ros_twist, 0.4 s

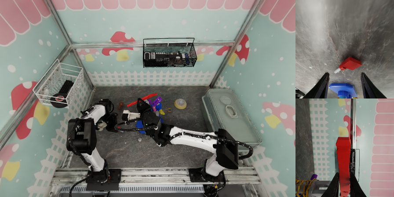R 313 87 326, 95 32 0, 0 0 100, 17. L 295 271 46, -2 -23 -97, 97 22 -8, 55. Camera -115 47 883, 63 -1 -78, -1 -100 0

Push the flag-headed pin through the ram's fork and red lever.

right_twist: {linear: {x: 0.000, y: 0.000, z: 0.000}, angular: {x: 0.00, y: 0.00, z: 0.00}}
right_gripper: {position: 0.004}
left_twist: {linear: {x: 0.019, y: 0.024, z: 0.007}, angular: {x: -0.03, y: -0.01, z: 0.06}}
left_gripper: {position: 0.055}
